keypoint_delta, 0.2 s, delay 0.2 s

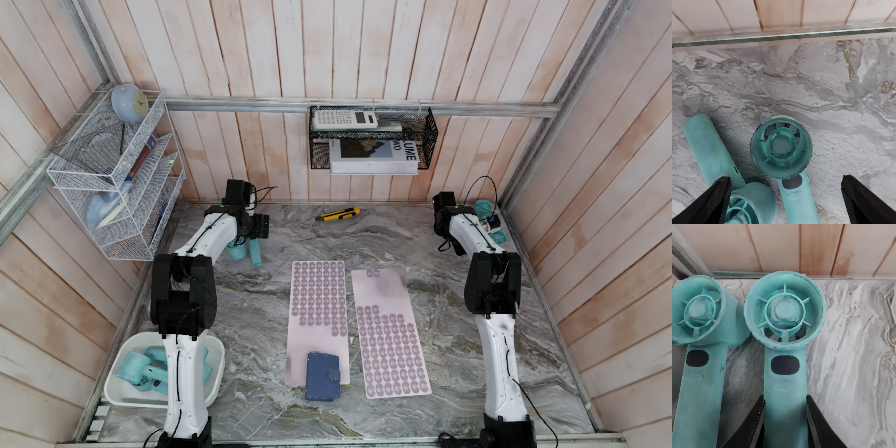R 454 869 661, 72 67 19, 16 11 -98, 31. L -236 814 667, -3 83 56, 100 4 -2, 80. Camera 896, 2 76 64, 100 -3 0

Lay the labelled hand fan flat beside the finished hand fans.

R499505501498497524505502475 L500500500500500500500500500
